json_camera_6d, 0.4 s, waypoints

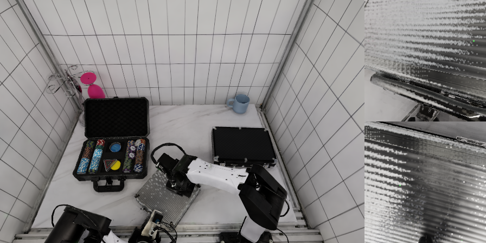R -11 290 808, -8 59 80, 91 37 -19, 0. L -138 404 774, -4 -24 97, 87 46 15, 13. Camera 881, -1 -65 -76
{"right": {"position": [-0.011, 0.290, 0.808], "rotation": [0.412, -0.713, 0.568, 0.908, 0.373, -0.190], "gripper": 0.000}, "left": {"position": [-0.138, 0.404, 0.774], "rotation": [0.482, -0.855, -0.193, 0.875, 0.459, 0.154], "gripper": 0.013}}

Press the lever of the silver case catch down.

{"right": {"position": [0.003, 0.314, 0.818], "rotation": [0.401, -0.702, 0.588, 0.916, 0.307, -0.257], "gripper": 0.000}, "left": {"position": [-0.139, 0.401, 0.777], "rotation": [0.765, -0.624, -0.163, 0.644, 0.749, 0.157], "gripper": 0.013}}
